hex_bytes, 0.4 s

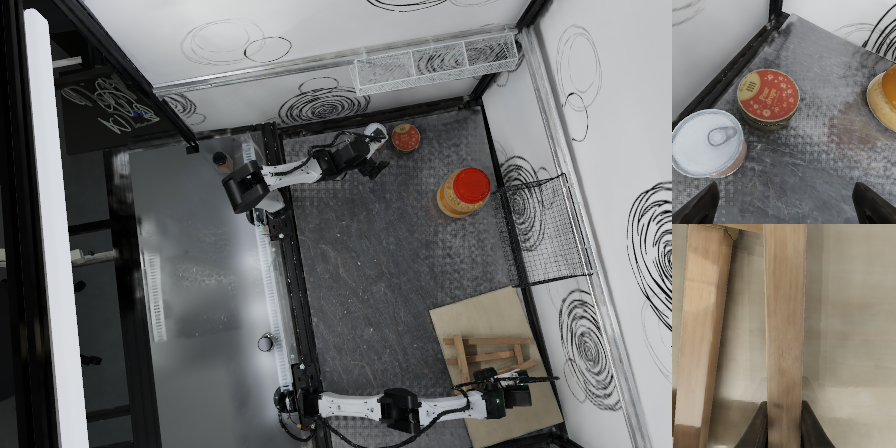R 478 1501 -253, 25 96 10, 33 1 -94, 18. L 134 1408 449, 69 63 37, 58 -17 -80, 91. Camera 1537, 0 99 16, 100 0 0

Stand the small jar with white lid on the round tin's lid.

7EA8068788037F9803FEE9097777D58529097F0000
